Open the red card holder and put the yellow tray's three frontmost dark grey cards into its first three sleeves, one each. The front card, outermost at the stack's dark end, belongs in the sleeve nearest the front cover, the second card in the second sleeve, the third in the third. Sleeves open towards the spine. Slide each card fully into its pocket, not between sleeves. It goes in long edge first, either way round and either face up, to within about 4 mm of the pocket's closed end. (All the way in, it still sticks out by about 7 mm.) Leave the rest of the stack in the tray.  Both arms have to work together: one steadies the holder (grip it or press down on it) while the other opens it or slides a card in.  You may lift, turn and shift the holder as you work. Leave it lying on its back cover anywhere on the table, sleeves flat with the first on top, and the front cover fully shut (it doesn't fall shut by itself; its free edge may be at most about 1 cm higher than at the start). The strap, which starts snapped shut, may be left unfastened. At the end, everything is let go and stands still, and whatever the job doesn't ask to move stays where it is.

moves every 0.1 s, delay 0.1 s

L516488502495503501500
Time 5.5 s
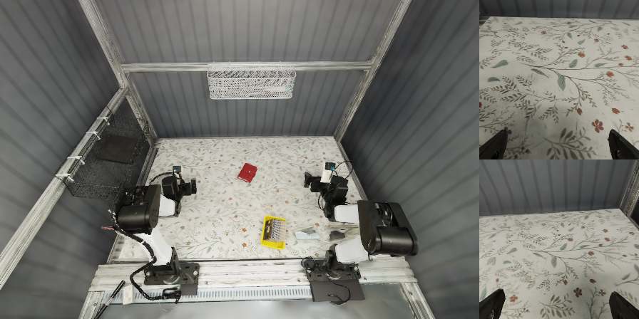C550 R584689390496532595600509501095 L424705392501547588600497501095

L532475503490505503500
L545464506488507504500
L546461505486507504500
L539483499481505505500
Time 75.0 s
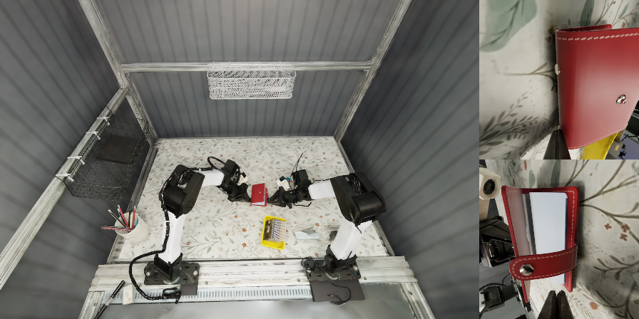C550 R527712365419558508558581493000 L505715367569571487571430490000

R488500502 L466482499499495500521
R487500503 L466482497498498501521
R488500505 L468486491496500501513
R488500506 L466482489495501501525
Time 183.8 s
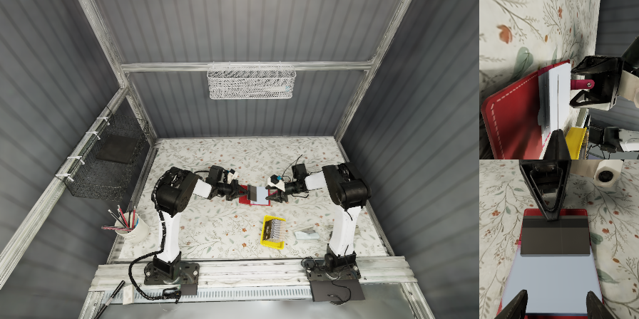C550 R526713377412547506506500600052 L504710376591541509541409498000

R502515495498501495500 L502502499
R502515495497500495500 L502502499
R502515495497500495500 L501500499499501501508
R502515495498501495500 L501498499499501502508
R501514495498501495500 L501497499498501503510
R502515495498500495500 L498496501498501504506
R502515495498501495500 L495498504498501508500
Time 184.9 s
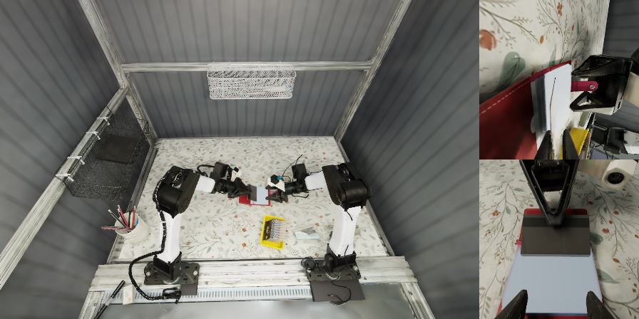C550 R526713377412547506506500600052 L507709377586550503550414497011

R502515495498500495500 L488512495495504522500
R502515495498500495500 L487514495494504523500
R502514495498501495500 L485518493493504524500
R502515495498501495500 L484520491493503519500
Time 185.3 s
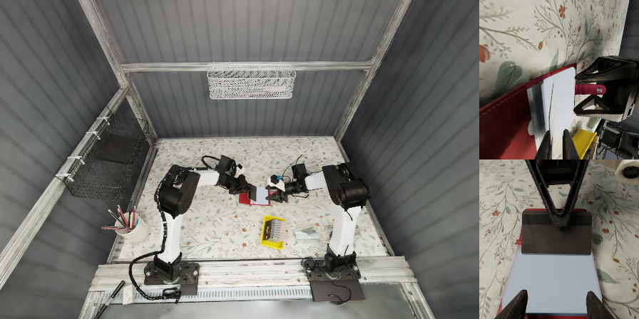C550 R526713377412547506506500600052 L508709379576565500565424494011

R502515495498501495500 L482521488492502515500
R502515495498500495500 L482519489493501510500
R502515495498500495500 L485514492494500508500
R502515495498501495500 L488510495496500506500
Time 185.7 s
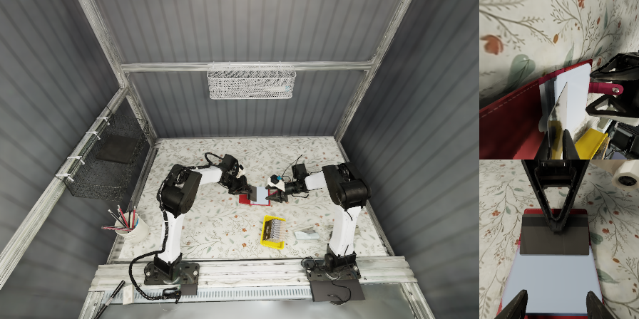C550 R526713377412547506506500600052 L507711377572570497570428495011

R502515495498501495500 L489509496496500505500
R502515495498501495500 L489508496496500505500
R502515495498500495500 L489508496496500504500
R502515495498501495500 L490507496496500504500
R501515495498501495500 L490507496496500504500
R502515495498501495500 L490507496496500504500
R502515495498501495500 L490507496496500504500
R502515495498500495500 L490507496496500504500
R502515495498500495500 L490507496496500504500
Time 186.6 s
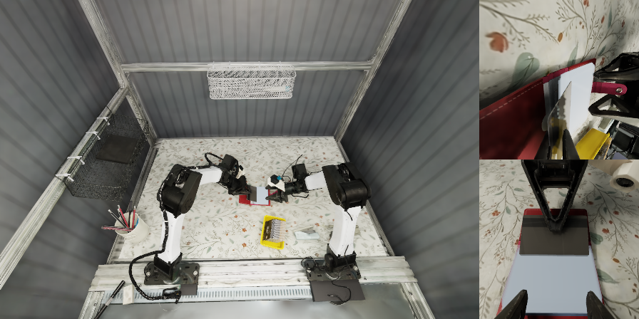C550 R525713377412547506506500600052 L506712376571570496570429496011

R502515495498501495500 L490507497497500504500
R502515495498501495500 L493505498497500503500
R502515495498501495500 L495504499
R502515495498500495500 L496502500
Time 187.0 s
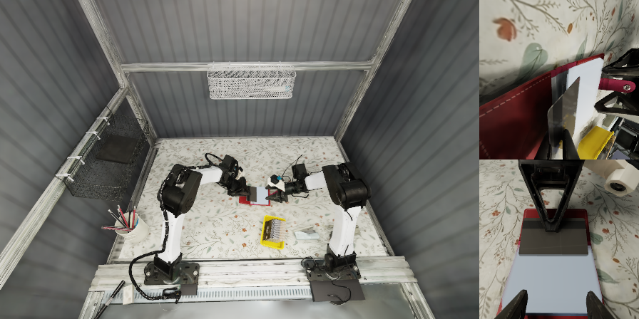C550 R525713377412547506506500600052 L505713375569572494572431496011

R502515495498500495500 L496501500
R502515495498501495500 L496501501
R501515495498500495500 L496501501
R502515495498500495500 L497501501
R502515495498501495500 L497501501
R502514495498501495500 L497501501
R502515495498500495500 L497501501
R502515495498501495500 L498501501500499505505
R502515495498501495500 L500501501500499510505
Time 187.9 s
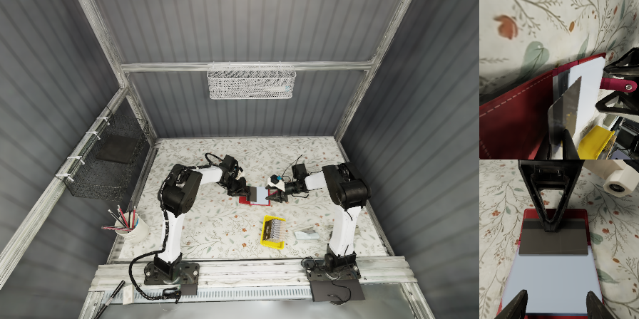C550 R525713377412547506506500600052 L505713375568573494573431497013

R502515495498500495500 L502500501501500513508
R502515495498500495500 L503501499500500515505
R502515495498501495500 L501504495499500513500
R502515495498501495500 L498506494498500510500
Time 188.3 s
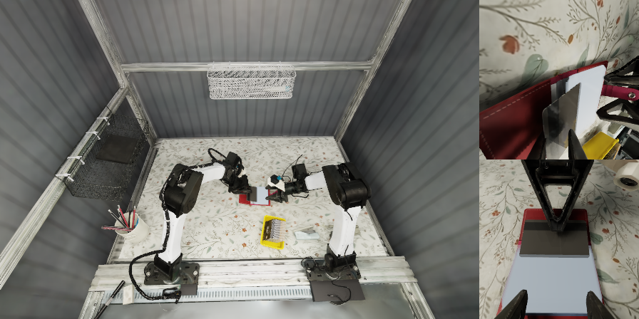C550 R525713377412547506506500600052 L506712377559581496580441495020

R502515495498501495500 L496506494498499507500
R502515495498501495500 L496505495498499506500
R502515495498501495500 L497503496499499505500
R502515495498500495500 L499502497499500505500
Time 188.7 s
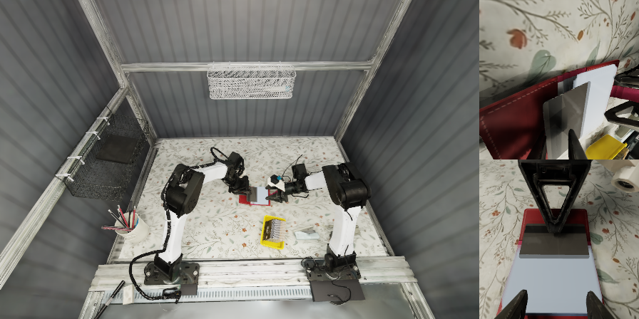C550 R525713377412547506506500600052 L505713376554584495584446496020

R502515495498500495500 L500501497499500503500
R502515495498501495500 L500501497
R502515495498501495500 L500502496
R502515495498500495500 L500502497
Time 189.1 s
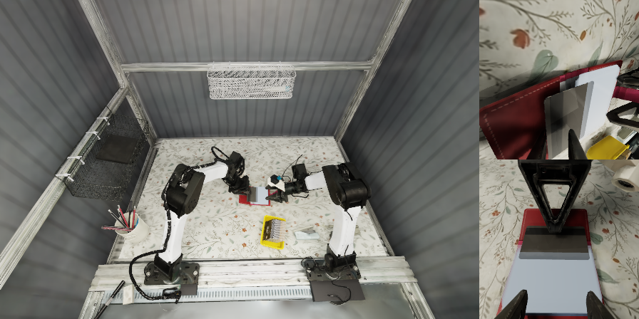C550 R525713377412547506506500600052 L505713376553585495585447496020

R502515495498500495500 L500502497
R502515495498501495500 L500502496
R502515495498501495500 L500502497
R502514495498500495500 L500502497
R501515495498500495500 L500502496
R502515495498501495500 L500502497
R502515495498501495500 L500502497
R502515495498500495500 L500502497
R502515495498500495500 L500502497
R502515495498501495500 L500501497
R502514495498501495500 L500502497
R502515495498500495500 L501501497
R502515495498500495500 L501501498
R502515495498501495500 L501501498
R502515495498501495500 L500501498
R502515495498501495500 L501501498
R502515495498500495500 L501501498
R502515495498500495500 L500501498
R502515495498501495500
R502515495498501495500
R502515495498500495500
R502515495498501495500 L501501499
R502515495498501495500 L502502499
R502515495498500495500 L502503499499499501505
R502515495498500495500 L502503500499499501505
